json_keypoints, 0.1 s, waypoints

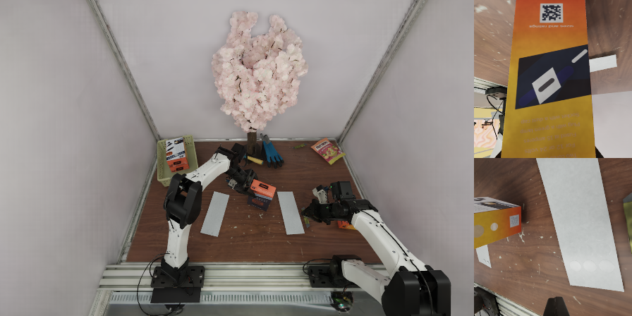R 215 -207 114, 28 55 -79, -19 -77 -61, 2. L 311 -8 138, -27 -66 -70, 91 -41 4, 50. Camera -120 59 887, 64 2 -77, 0 -100 -2
{"right": {"points": [181.5, -272.7, 208.8, 216.7, -198.3, 120.8, 212.6, -214.9, 107.7]}, "left": {"points": [343.2, 71.5, 221.7, 342.7, -22.6, 139.5, 278.9, 6.2, 136.7]}}

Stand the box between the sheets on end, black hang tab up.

{"right": {"points": [181.4, -272.8, 208.6, 216.6, -198.0, 120.8, 212.3, -215.2, 107.3]}, "left": {"points": [347.5, 68.9, 196.9, 340.6, -27.3, 117.9, 279.0, 0.2, 118.6]}}
